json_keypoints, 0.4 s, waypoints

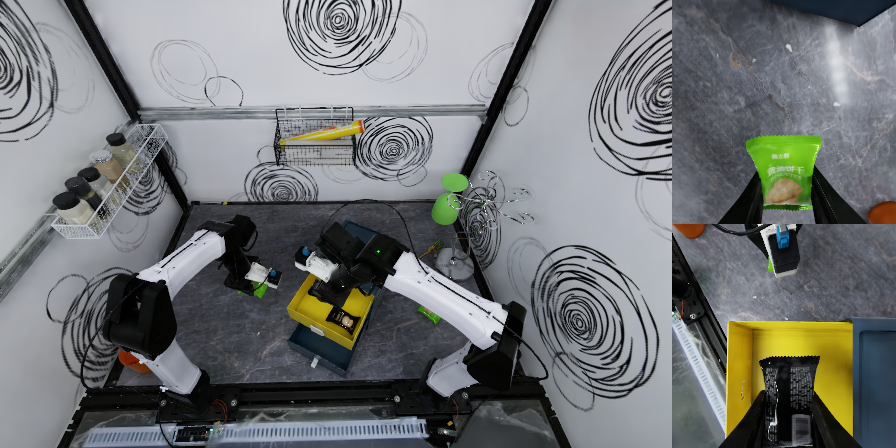R 188 -27 249, 19 41 -89, 87 -48 -3, 36. L 280 190 117, -5 -16 -99, -96 27 0, 39. Camera -158 -36 884, 67 -3 -74, -3 -100 1
{"right": {"points": [164.7, -76.4, 356.6, 163.1, -14.0, 250.4, 212.0, -41.0, 248.5]}, "left": {"points": [286.2, 210.2, 234.8, 251.8, 198.4, 116.7, 308.7, 182.5, 116.5]}}

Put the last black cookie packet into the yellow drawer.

{"right": {"points": [171.5, -62.7, 362.6, 176.2, 1.1, 257.6, 222.6, -25.5, 257.2]}, "left": {"points": [286.2, 210.2, 234.8, 252.7, 198.2, 116.7, 307.8, 182.8, 116.5]}}
